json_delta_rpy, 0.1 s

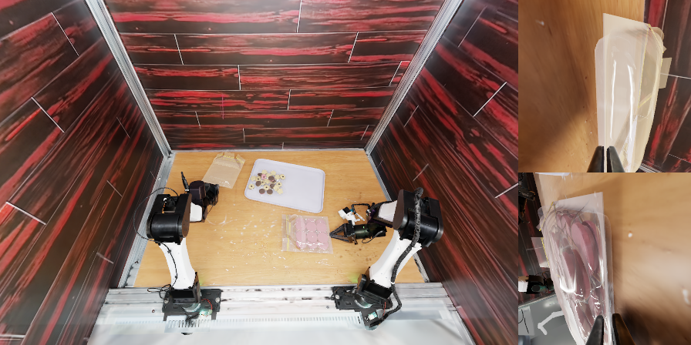R 229 -251 17, 8 88 -46, -8 -45 -89, 5. L 473 262 38, 86 -25 -45, 43 -12 89, 1. Camera -120 70 885, 62 -1 -78, -2 -100 0

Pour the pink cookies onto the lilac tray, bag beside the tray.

{"right": {"position": {"x": 0.2, "y": 0.5, "z": 0.2}, "grip": 0.00}, "left": {"position": {"x": -0.2, "y": -0.4, "z": 0.1}, "grip": 0.18}}
